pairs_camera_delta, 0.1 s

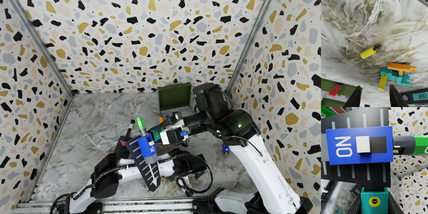R -12 83 497, -93 29 22, -29 -96 2, 34. L 72 300 786, 0 36 93, -88 43 -17, 39. Camera 884, 0 -64 -77

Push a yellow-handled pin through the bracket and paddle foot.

R: position x=+0 y=+0 z=+0 rotation rx=+0.1 ry=-0.1 rz=+0.0 grip=-34 | L: position x=-24 y=-6 z=+4 rotation rx=+3.0 ry=-8.9 rz=+6.2 grip=+1
